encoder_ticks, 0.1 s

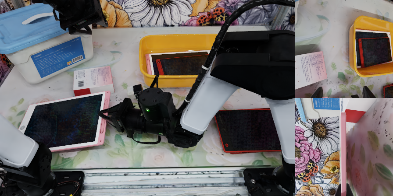R joints 68 121 43 66 1 86, 179 166 62, 36 91 -21, 0 -22 -98, 5. L joints -13 85 82 -53 13 -25, 354 178 234, 48 -35 -80, 0 -92 40, 51. Camera -196 42 547, 67 0 -75, -1 -100 -1
2827,3427,2542,2799,2065,3027,5,1895,3012,2985,1445,2191,1767,51

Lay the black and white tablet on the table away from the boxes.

2827,3426,2541,2789,2065,3026,0,1895,3012,2985,1445,2191,1767,50
